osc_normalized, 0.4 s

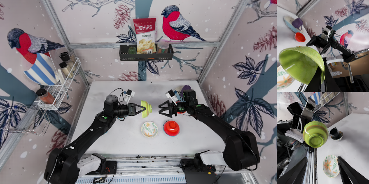R 272 -79 246, 4 97 -23, 83 -16 -53, 72. L 243 34 301, 14 -98 -12, -47 -18 86, 5. Camera -120 65 881, 65 -1 -76, -2 -100 -1

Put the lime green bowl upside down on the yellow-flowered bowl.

[-0.004, 0.041, 0.063, 0.071, -0.054, 0.026, -0.62, 0.000, 0.000, 0.000, 0.000, 0.000, 0.000, 1.00]
